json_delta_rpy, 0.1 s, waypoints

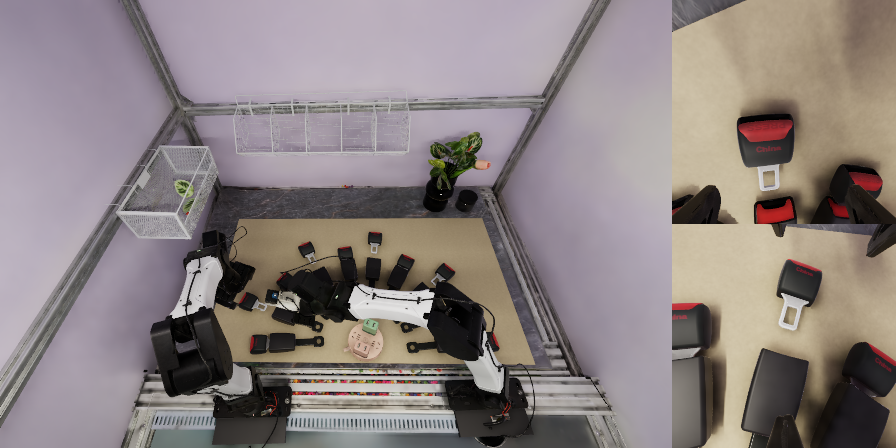R 222 214 90, 23 65 -73, 97 -14 18, 0. L 282 362 91, 16 -5 -99, 90 -39 17, 75. Camera -111 69 912, 61 0 -79, -3 -100 -2

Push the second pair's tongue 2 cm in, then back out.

{"right": {"position": {"x": 2.0, "y": 1.8, "z": 21.6}, "rotation": {"roll": 1.8, "pitch": -1.0, "yaw": -0.2}}, "left": {"position": {"x": -0.5, "y": 3.5, "z": -6.0}, "rotation": {"roll": 0.3, "pitch": 0.2, "yaw": 0.0}, "grip": 0.82}}
